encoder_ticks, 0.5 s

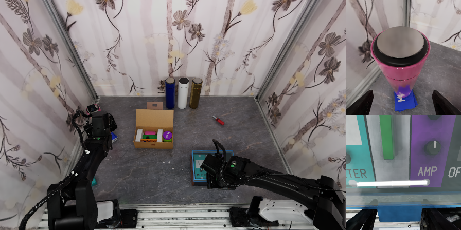R joints 56 70 46 -61 7 57, 124 -153 84, 13 -1 -99, -3 -100 1, 67. L joints 7 75 47 -4 -22 -13, 387 405 194, 76 44 -48, 50 -86 -1, 85. Camera -116 62 882, 62 -2 -78, -1 -100 1
2683,2845,2569,1350,2125,2697,67,2123,2904,2587,2002,1803,1897,85

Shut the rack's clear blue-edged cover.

2699,2819,2660,1241,2141,2722,68,2123,2904,2587,2002,1803,1897,85
